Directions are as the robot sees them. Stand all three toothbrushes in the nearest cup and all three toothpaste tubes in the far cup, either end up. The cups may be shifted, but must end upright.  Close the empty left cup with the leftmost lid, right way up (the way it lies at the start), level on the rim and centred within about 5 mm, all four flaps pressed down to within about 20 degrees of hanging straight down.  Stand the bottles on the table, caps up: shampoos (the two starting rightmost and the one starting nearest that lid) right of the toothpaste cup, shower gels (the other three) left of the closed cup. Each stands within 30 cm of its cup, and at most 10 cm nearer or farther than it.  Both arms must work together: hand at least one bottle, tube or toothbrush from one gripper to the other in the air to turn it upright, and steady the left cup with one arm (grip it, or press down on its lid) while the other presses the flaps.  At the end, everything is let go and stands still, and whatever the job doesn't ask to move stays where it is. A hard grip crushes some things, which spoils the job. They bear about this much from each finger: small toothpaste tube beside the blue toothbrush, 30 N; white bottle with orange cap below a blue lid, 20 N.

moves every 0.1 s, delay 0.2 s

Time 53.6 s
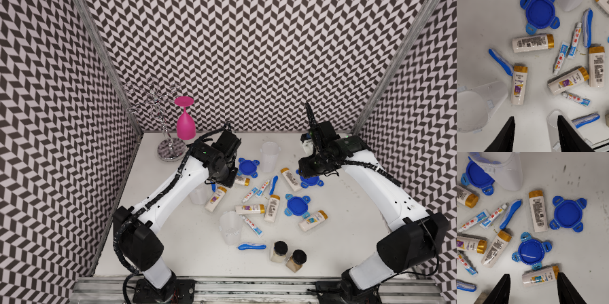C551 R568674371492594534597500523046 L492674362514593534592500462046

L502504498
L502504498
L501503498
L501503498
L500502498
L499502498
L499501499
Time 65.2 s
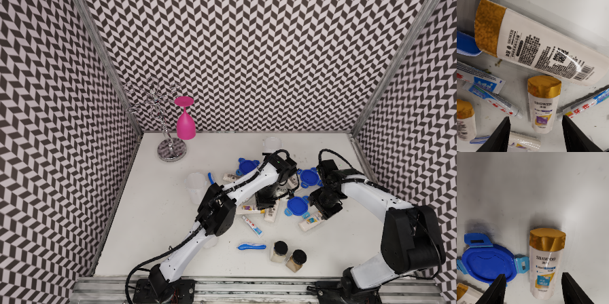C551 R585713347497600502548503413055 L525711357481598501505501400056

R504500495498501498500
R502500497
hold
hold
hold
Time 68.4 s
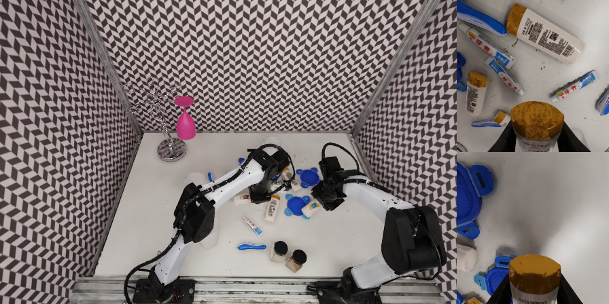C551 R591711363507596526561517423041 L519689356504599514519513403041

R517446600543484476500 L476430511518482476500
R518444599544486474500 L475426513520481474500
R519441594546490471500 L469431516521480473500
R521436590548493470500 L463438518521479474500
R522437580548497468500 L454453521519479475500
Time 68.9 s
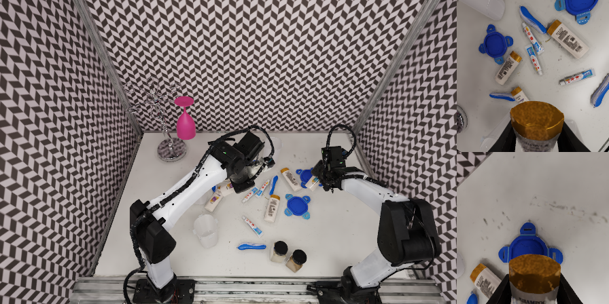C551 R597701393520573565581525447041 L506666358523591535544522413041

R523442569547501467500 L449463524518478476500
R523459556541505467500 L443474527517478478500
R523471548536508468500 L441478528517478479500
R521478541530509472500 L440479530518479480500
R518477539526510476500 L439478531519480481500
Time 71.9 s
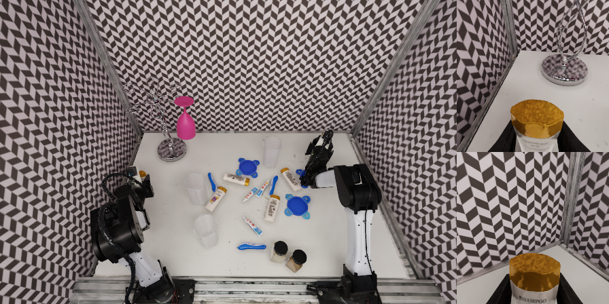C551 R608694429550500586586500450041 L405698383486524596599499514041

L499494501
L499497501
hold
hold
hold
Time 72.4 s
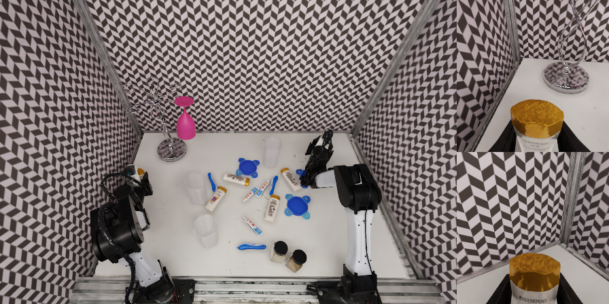C551 R608695429550501586586500450041 L404696384485520597599500515041

hold
R500501500502500500500 L500498502502500502500
R500503500504500500500 L499495503505500503500
R500512500503500500500 L499507502504500502500
R500522500501500500500 L500519501501500501500
R500524500 L501524499498500499500
R500520500500500500500 L502522497
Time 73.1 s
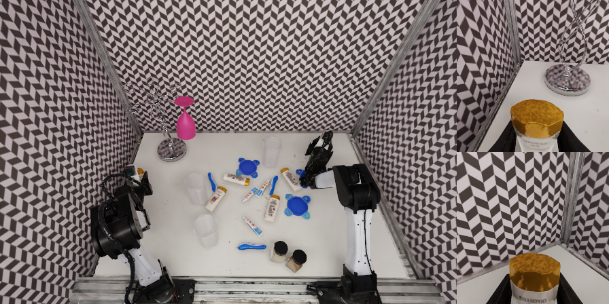C551 R608697429550500586586501450041 L403698385485517597599500516041

R500510501 L502512497499500500500
R500504501 L502507498
R500504501 L502506497
R500504501 L502506497
R500502501501500500521 L503504497498500499521
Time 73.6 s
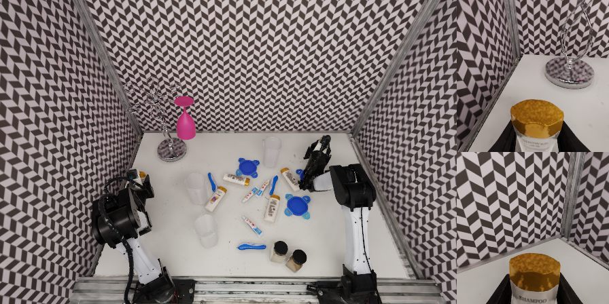C551 R608702429550501586586500450041 L403702384485518597599500516041

R501499501502500500521 L503503498499501500521
R498491494504501501513 L505495491500501500513
R495484488505501501500 L507487485501502501500
R481487475499496504500 L508490474499501500500
R469489464493492507500 L508495468498501499500
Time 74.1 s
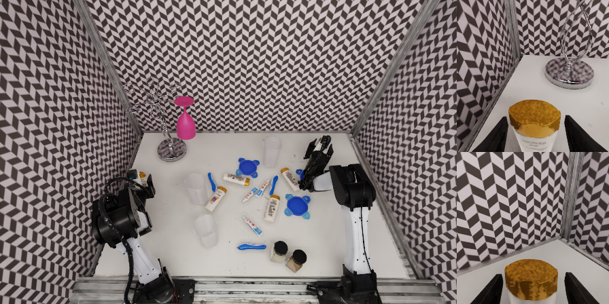C551 R609701428551499586586501449062 L404701383484518597599500516061

R453491452486485513500 L508507474495501498500
R443496445481481518500 L508515483494502497500
R443512436474480521500 L508513493495503498500
R444528430467481521500 L507510496496503498500
R447539426462484520495 L506509496496503498500
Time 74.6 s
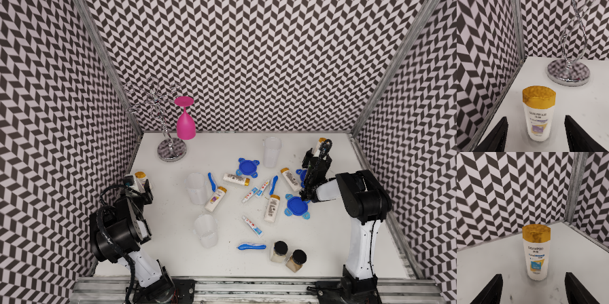C551 R595699410537520591592505461062 L404698375482516597598500518061

R448543421458487519495 L506509496496502498500
R450542418456491517495 L506509496496502499500
R453541414455494514500 L506507497497502499500
R457536413455498511500 L504504499
R459527416456501508500 L503501500
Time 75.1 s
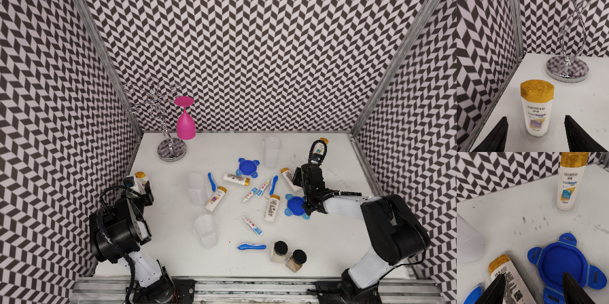C551 R574707386512561578596514475055 L405700374483519597599499517061

R459514420460505506500
R460505422462507503500
R461502428466508500500
R463504435468508497500
R470509444472508495500
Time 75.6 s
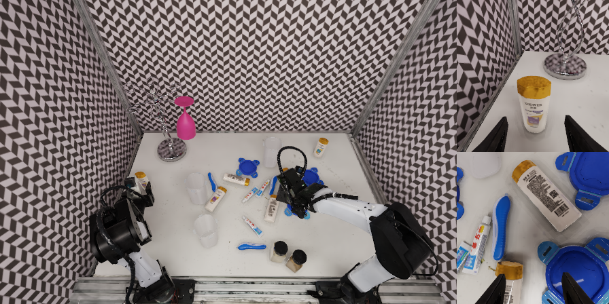C551 R552709363502588547595513471055 L405701374484520597599499516061

R476510452477507494500
R485506464484505494500
R490504475489503495500
R499503482492502496500
R504503486494502496500
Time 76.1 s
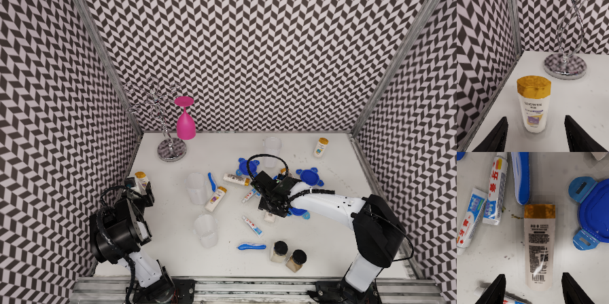C551 R538711352505596528594505465055 L405701374484520597599499516061

R506503487494501496500
R505502488495500496500
R505502488495500496500
R505502489496500496500
R504502490496500497500
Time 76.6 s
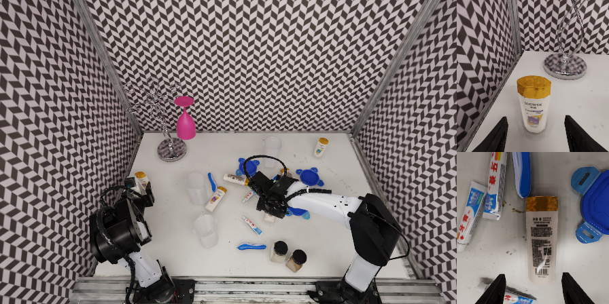C551 R538711351506597526593504464055 L405701374484520597599499516061

R502502493497500498500
R501501496
hold
hold
hold
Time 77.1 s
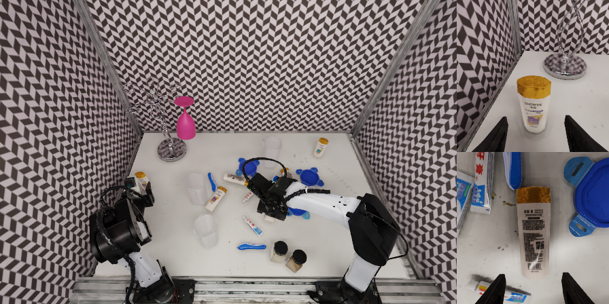C551 R539711348509597522593500463055 L405701374484520597599499516061

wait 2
R495504506503499502500 L512505490491501490500
R491508511505499504500 L524511480483503480500
R495519509503499503500 L542505468477505470500
R501530506 L557507460472507462500
R506535501499499499500 L565510457466507458519
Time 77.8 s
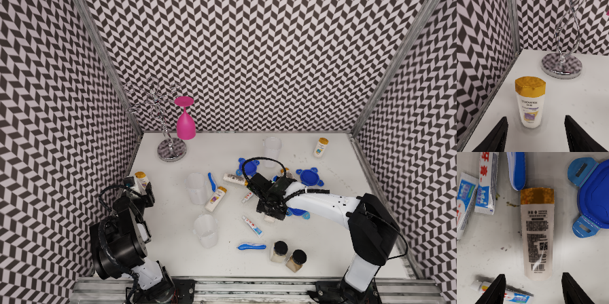C551 R537712350506597524593504463055 L409695370487525596599493515061

R507533500 L566508458462506457519
R505524500499499499495 L565499459460504458510
R507519499499499498495 L566490457459503461500
R507514500499499498494 L564483455459500465500
R507511500499499498494 L560482453459498469500
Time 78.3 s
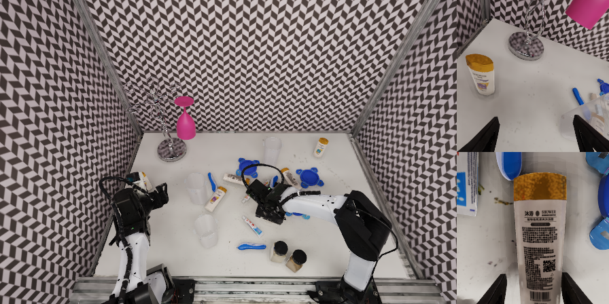C551 R538722349507597522593501464051 L432684361512550586591460511080

R507508500500499499494 L555478454459495475500
R506507500500500499494 L551474456460493480500
R506507500500500499494 L550474465462493484500
R505506501500500499494 L549476471463492488500
R506506499499500499495 L551486481463492492500
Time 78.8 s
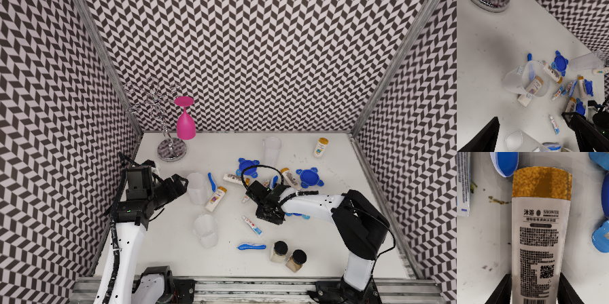C551 R538723348508597522593500464041 L458667351535570562578441523080

R507505498 L552493489464492495500
R511497494498500497500 L552506499464492500500
R514489490496500496507 L551514505465492503500
R504471500503495500500 L545516509470492506500
R494452509509489504500 L538515510475493507500
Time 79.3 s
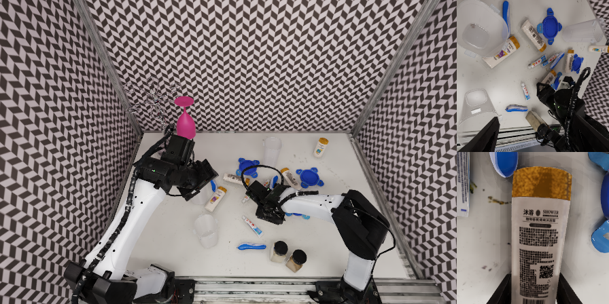C551 R538723348509597522593500464040 L484662352541586531574449543080

R478439519520477507500 L526510507483494506500
R466432527529467509500 L517505506489496505500
R463438523535460505500 L505504499492496505500
R464446518538457502500 L499503496494497504500
R468453515540459497500 L495504493494497504500
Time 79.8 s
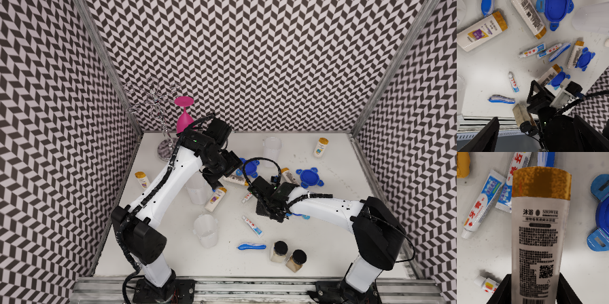C551 R531707352494592539599510490040 L499665358539591517574459553080

R468452516542461496500 L494504493494498504500
R465447519545465495500 L494504493495498504500
R464443519547467496500 L495504494495498504500
R467446516545472496500 L495504495496498504500
R472449513542477496500 L496503496497499503500
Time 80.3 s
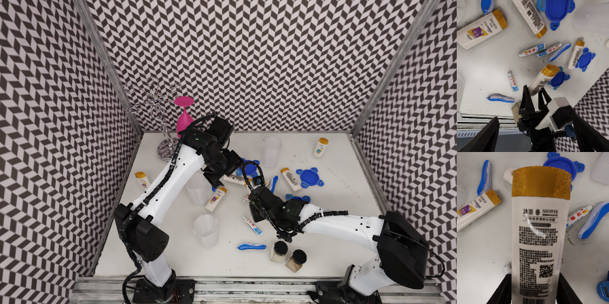C551 R520698353474572564590495542040 L499665357537592515574461555080

R477454510536483497500 L498502497
R481457508531487498500
R487464506523492501500
R492472505516495502500
R495477504511498503500 L503499504502500499500
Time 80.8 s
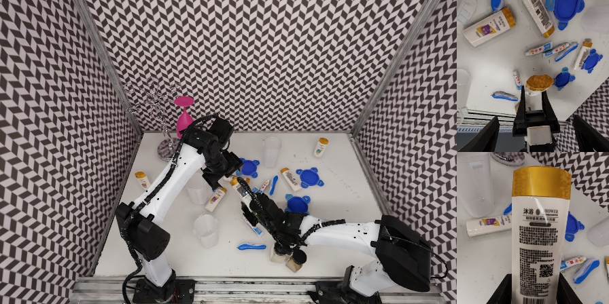C551 R512692354462552576575469559040 L498666356534593513574465557080

R497479504509499504500 L505498508504500498500
R497481503507500505500 L509506511504499497500
R498482503506500505500 L512514513504499497500
R498482502506501506500 L511525508501500499500
R498483502505501506500 L509531504499500500500
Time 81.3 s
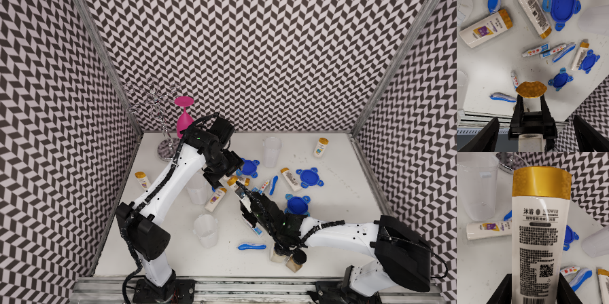C551 R512690355461549578572464559040 L499666358536592515574462556080

R498484502505501506500 L507526501499500501500
R499485502504500505500 L504520501499500501500
R499487501503500504500 L503511501500500500495
R500492500 L501508502500500500495
R500497500 L500507501500500500494
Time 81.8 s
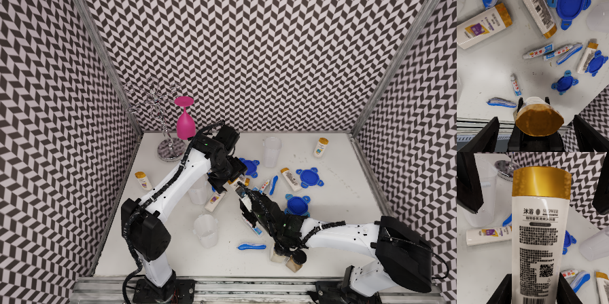C551 R511687355459544580574465557040 L501674358534593513574465557078

L500507501500500500494
R500503500 L500507501500500500494
R500503500 L500506500499500500494
R500503500 L500504500500500500494
R500503500 L500502500500500500494
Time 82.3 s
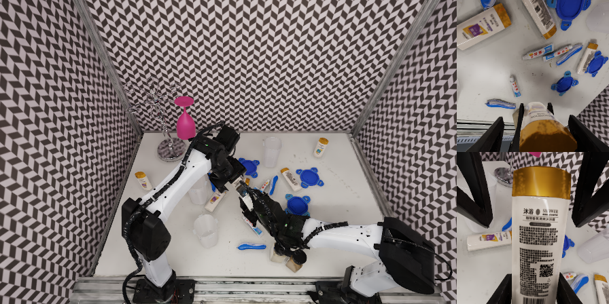C551 R511685356458542581575465557040 L501676358534593513574465557068

R500503500 L500501500500500500495
R500503500
R500503500
R500503500
R500503500
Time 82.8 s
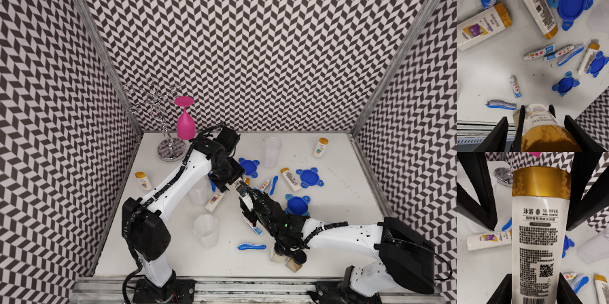C551 R511686356458542581575465557040 L502676358534593513574465557061

R500503500
R500503499
R500502500
R500502500
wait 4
L500499500500500500495
L500499500500500500495
L500499500500500500494
L500499500500500500494
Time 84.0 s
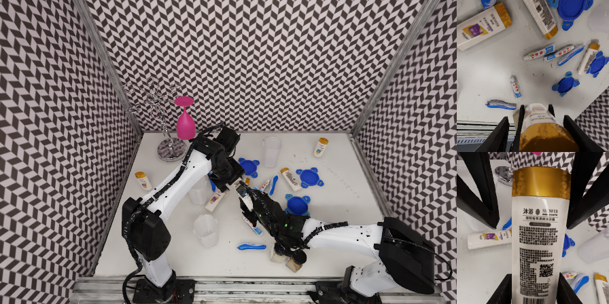C551 R511686355458543580574465557040 L502676358534593513574465557056

L500499500500500500494
L500499500500500500494
L500499500500500500494
L500499500500500500494
L500499500500500500494
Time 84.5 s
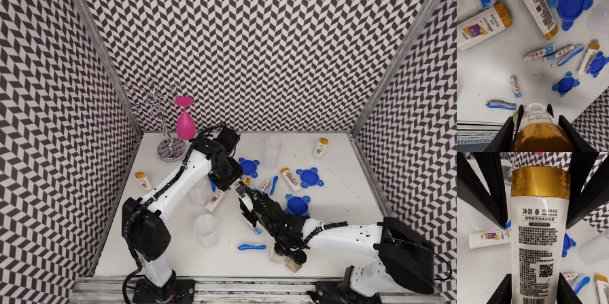C551 R511686355458543580574465558040 L502676358534593513574465557046

L500500500500500500494
L500501499500500500495
L499501499
hold
L499501499500500500507
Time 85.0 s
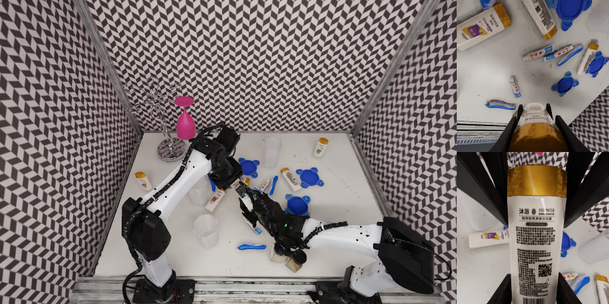C551 R511686355458543580574465558040 L502676358534593513574464557041

hold
hold
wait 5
R500498500
R500498500
R500498500
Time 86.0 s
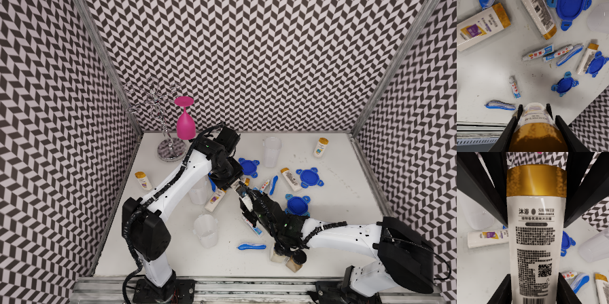C551 R511687355459543580574465557040 L502676358535593513574464557041

R500498500500500500522
R501498500500501500522
R507493493499501500513
R514490486498501499500 L502496502
R525496469494498489500 L502496502
R535505455489494479500 L502497503
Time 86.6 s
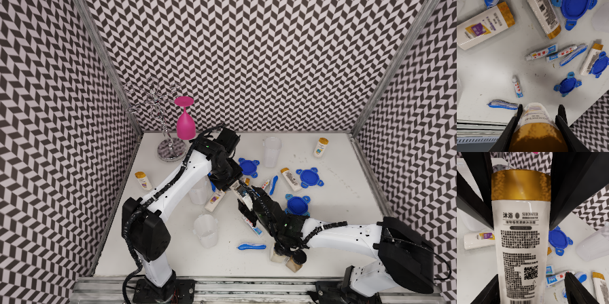C551 R512685355460543581575465556062 L501677357534593512574466557041

R534496454485490471500 L499498502
R529487458481487466500 L497497501501501501500
R521463464480484467500 L482491503504500505500
R519450463479482468500 L467485504507500509500
R514452457478476471495 L448476511510497512500
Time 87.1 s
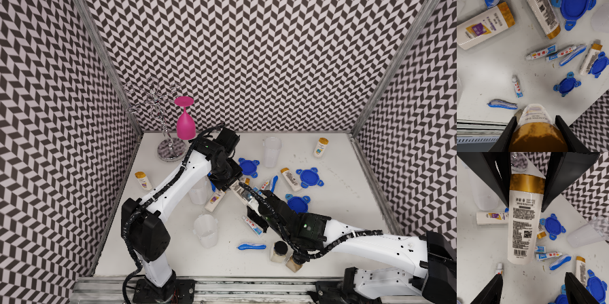C551 R518670345464558573564458564062 L500677357532594512575467557041

R507463451476471472495 L434469518513495514500
R501487440476464475494 L428467522513495516500
R497501432476459480494 L427468522512495518500
R498525437478463482494 L428469521510495520500
R496536448480469485494 L428468520509495521500
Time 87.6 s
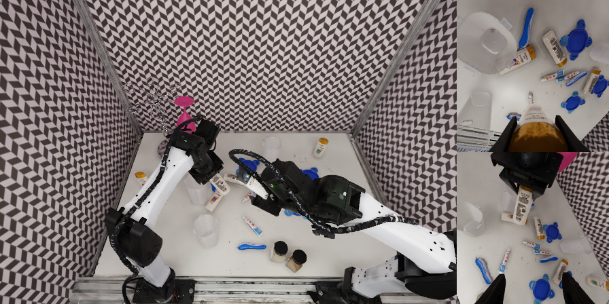C551 R515642333456573552536461585053 L477667364516595527575471560041

R497562464482478483494 L430468525511494520500
R497580475483484480494 L432472532512494520500
R499594481483488477494 L437485535512493519500
R498592486484491479494 L441495537512493518500
R498590489485492481494 L448513538511493517500
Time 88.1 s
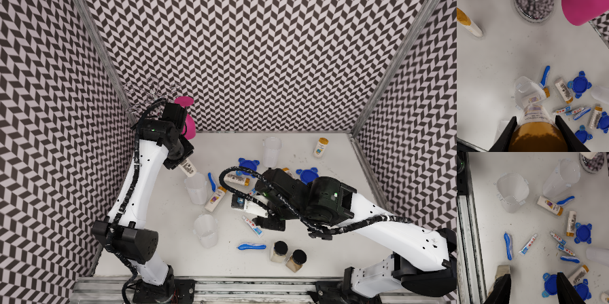C551 R514661323463589528510474596042 L449653372492590542573476564041

R500589490485493482500 L452527538511493516500
R502586490485494482500 L457545533509493515500
R505583490485495482500 L460553531509494515500
R507572489485495483500 L463555525507494514500
R509561488486496485500 L465554522506494513500
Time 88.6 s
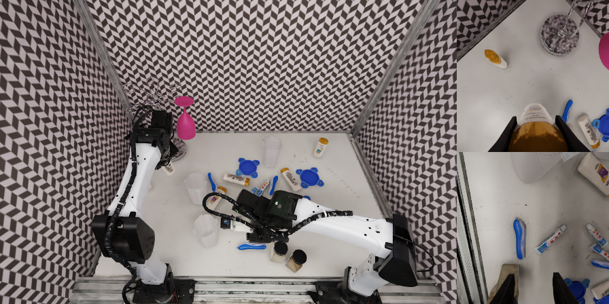C551 R513694322485598514501486599036 L432671379472587541570489571041

R511544487488497488500 L470545518505495511500
R513533486489497490500 L473540515503496510500
R514522486490497492500 L480531512501497507500
R514516486491497493500 L485526509499498506500
R514514485491497494500 L490516508500498504500
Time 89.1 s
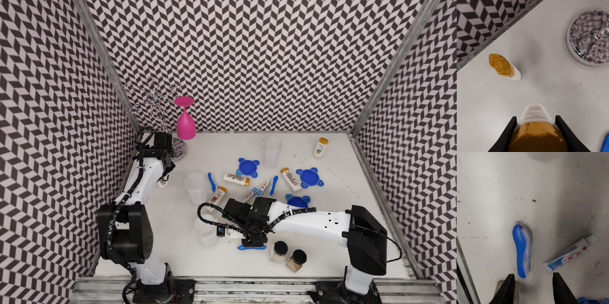C551 R512709322495600508499492600036 L423691379461584538566497575041

R514513485491497494500 L492509508501499503500
R515513485491497494500 L493506507501499503500
R516513485491497493500 L493507506
R514511487492498494500 L494507505
R510508491494499495500 L494507505
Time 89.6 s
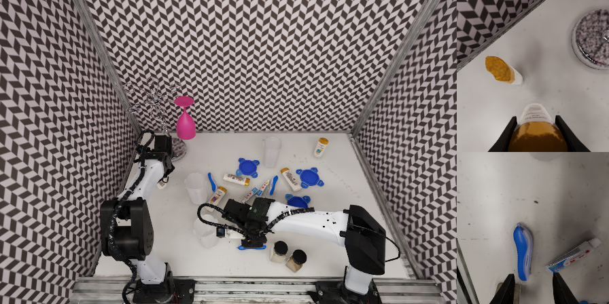C551 R513710321496600505498494600036 L421693380460583538566498575041

R507504494496499497500 L495507503
R504501497 L496505502
R502500499 L498502501
hold
hold
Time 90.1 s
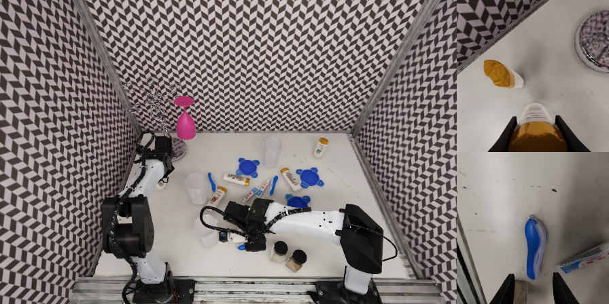C551 R516712319500600500496500600036 L420695381457582537565500576041

hold
hold
R494505504502500503500 L500503504502500500500
R488510507503500505500 L500506508504500500500
R492520507503500504500 L500515506503500500500
R496527506502500502500 L500521501500500500500
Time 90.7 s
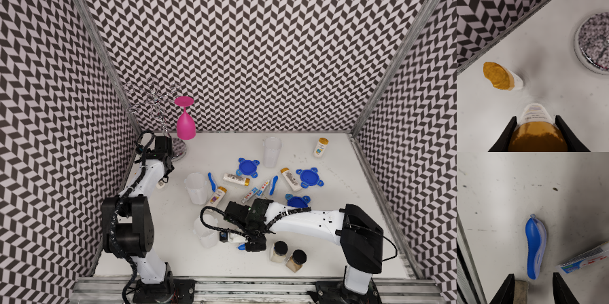C551 R516713319499600500496500600036 L420695382457582539565499576041

R499529504 L501520498
R497526504 L501516498499500500500
R496519504502500502495 L500508500
R498515503501500501495 L500503501
R498509503501500501494
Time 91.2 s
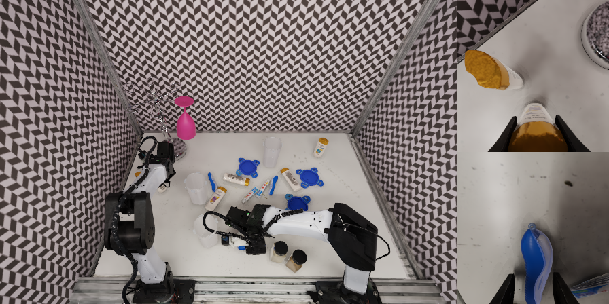C551 R517724319501600499496501600034 L420703381457582537565500576041

R499509501501500500494
R499509501501500500494 L501501497498500499521
R499509500500499500494 L501501494497500499521
R499508500500499500494 L504493486496499499513
R499508500500499500494 L507484479495499499500
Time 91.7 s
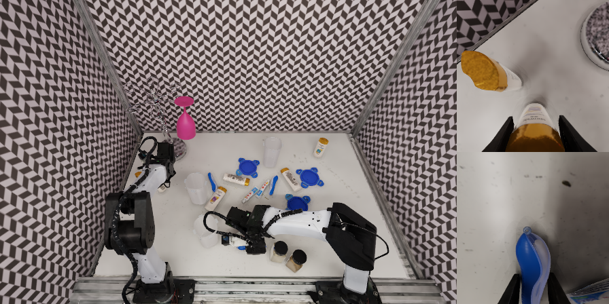C551 R517724319500600500497500600024 L420703381457582538565500576061

R501508499500500499494 L521469480497507496500
R503507498500500498495 L533453485501515492500
R508499495499500496495 L548447488504528486500
R512490493498500495507 L557449488503539482500
R507471493496498500500 L562458483502547481500
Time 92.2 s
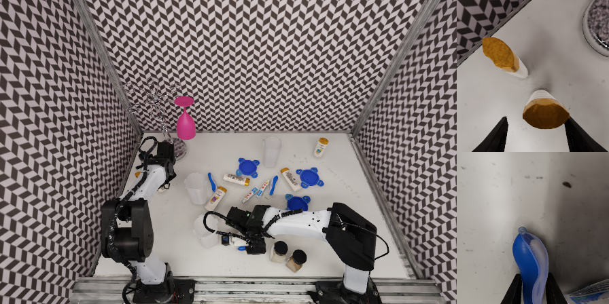C551 R517724319500600500496500600022 L425694376463584539572499569061

R501452494494496505500 L565464481503552481500
R494431505492494518500 L566464481506554481505
R489417515491494530500 L567463480510556482505
R495415525491495536500 L565464480514555483500
R498420528491494538500 L564464480518555484500
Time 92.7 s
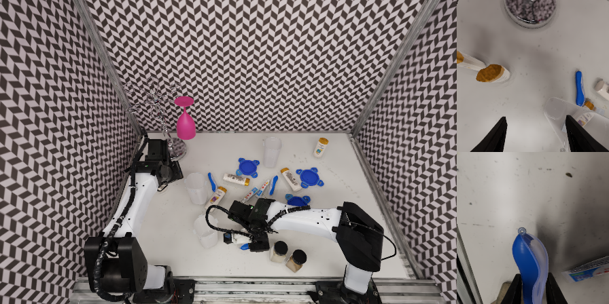C551 R518711321492599491494508599022 L443681371506585553596481521066

R491430535495493539500 L563469479521554485500
R483435540500492539500 L561472479525554485500
R469447546505492537500 L560475480529552485500
R459455550508493535500 L559475481532551485500
R454473548507493528500 L558474481536550485500
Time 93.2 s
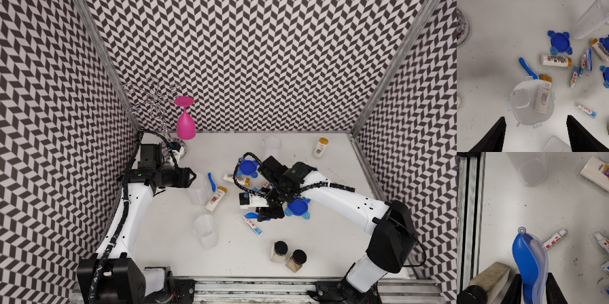C551 R520687339452587486491511599022 L461674365549570551586469460066

R455486544505494522500 L557472480539549484500
R465490532504495516500 L556471478542548483500
R474488523504497512500 L557469475544547482500
R483484513504498510500 L552476473536542482500
R487483508504498508500 L546486472528537483500
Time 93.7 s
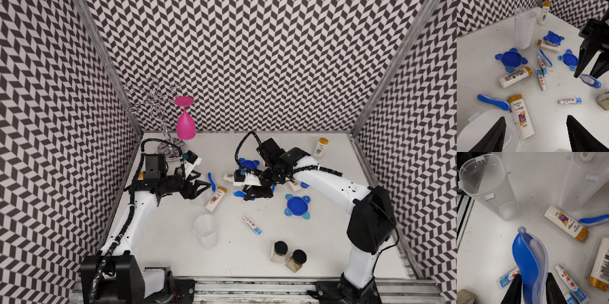C551 R508686353436576486486506599022 L478673360581544538549484414066

R489485506504499507500 L533489480519526487500
R491486506504499506500 L523489487513518490500
R491487506503499506500 L523484495510511491500
R491487505503499506500 L527485498508508492500
R492489505503499505500 L532493494503507493500
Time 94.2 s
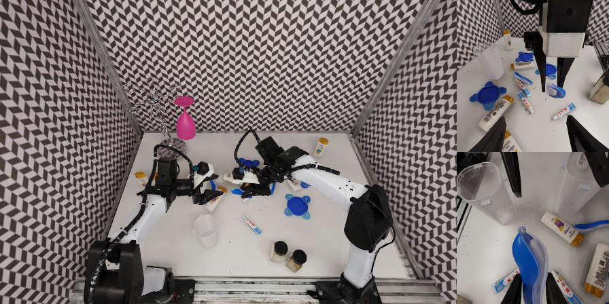C551 R507684354434574487485504599022 L490673357593529524525501403066

R495493503502499503500 L532499493499506495500
R497497501 L525501493497505496500
R499499500 L519500493496505497500
L511498494497504497495
L507496493498504497495
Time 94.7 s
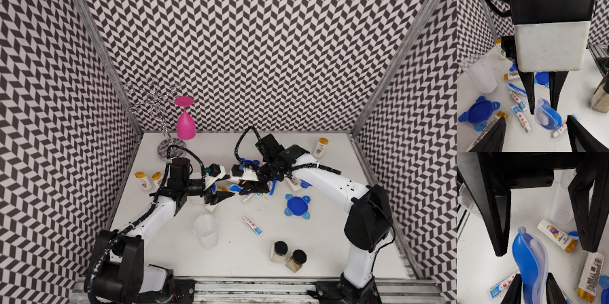C551 R505681356431571488484501599022 L500674356595525519520502402066

L505495493499504497494
L505495493499504497494
L505495492499504497494
L505496492498504497494
L504496492498504498494
